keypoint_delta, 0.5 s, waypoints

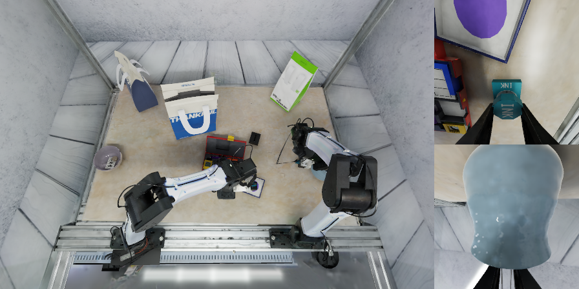R 467 738 268, 88 44 -17, 17 2 98, 18. L 35 817 179, 2 100 0, -1 0 -100, 40. Camera 850, 0 90 43, 100 0 0

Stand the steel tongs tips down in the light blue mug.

R499501500499504505497504496 L500500500500500540499500461
